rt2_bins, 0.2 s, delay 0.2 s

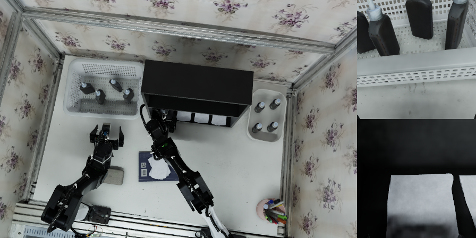R 505 56 29, 84 7 -54, 8 -100 0, 71. L 375 285 78, 89 18 -41, 14 -98 -13, 95. Camera 157 -62 1481, 22 4 -97, 20 -98 1

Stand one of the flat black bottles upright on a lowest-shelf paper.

0 128 128 128 128 128 128 40 128 128 128 128 128 128 1
